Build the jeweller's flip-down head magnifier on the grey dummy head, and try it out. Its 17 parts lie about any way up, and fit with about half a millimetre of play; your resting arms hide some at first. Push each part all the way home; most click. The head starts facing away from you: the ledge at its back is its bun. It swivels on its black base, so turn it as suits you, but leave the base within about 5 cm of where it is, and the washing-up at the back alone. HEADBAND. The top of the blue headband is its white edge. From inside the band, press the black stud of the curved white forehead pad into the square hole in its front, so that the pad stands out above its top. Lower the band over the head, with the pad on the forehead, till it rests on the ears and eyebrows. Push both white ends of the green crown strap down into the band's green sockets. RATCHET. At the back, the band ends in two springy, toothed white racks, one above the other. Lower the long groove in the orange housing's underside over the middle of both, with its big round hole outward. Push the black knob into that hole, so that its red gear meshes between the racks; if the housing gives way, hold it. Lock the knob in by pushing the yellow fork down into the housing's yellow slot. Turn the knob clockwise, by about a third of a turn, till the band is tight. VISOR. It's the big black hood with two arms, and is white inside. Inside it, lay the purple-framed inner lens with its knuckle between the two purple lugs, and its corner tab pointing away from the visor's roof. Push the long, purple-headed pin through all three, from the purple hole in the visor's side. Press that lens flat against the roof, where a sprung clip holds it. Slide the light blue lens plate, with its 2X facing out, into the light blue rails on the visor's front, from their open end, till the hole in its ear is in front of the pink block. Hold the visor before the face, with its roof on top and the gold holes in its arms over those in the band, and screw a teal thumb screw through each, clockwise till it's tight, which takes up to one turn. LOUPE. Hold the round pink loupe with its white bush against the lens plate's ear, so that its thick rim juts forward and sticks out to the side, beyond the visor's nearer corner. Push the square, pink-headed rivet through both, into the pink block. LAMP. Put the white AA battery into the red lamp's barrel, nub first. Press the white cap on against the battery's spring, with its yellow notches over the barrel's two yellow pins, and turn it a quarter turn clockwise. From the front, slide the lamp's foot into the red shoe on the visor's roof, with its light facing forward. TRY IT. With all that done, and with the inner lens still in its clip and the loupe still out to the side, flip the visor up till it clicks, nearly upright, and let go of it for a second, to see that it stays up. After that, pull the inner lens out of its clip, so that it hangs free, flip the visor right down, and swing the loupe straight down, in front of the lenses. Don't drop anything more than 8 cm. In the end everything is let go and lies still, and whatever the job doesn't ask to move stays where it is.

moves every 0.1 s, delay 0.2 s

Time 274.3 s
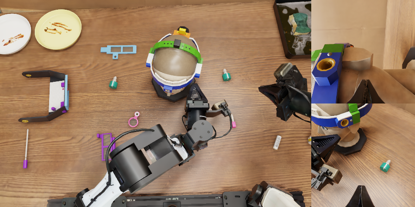C571 R568671319439557556568501573000 L525695333498502600499600498000

L500488491501501497500
L500488491501501497500
L501491493
L500496496
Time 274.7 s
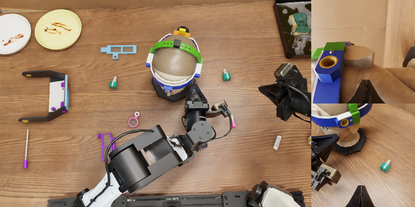C571 R568671319439557556568501573000 L525694332498502600500600498000

hold
hold
hold
hold
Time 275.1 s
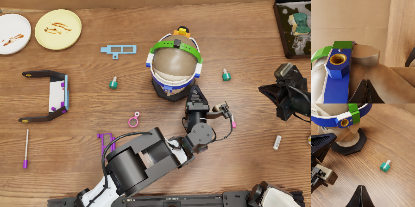C571 R568671319439557556568501573000 L525692331499501600501600499000

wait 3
R493501514498497505500 L503497492498504503500
R487502527497494510500 L507494484496508506500
R485501532496493512500 L509492482495509506500
R480500533495492514500 L508491483494511506500
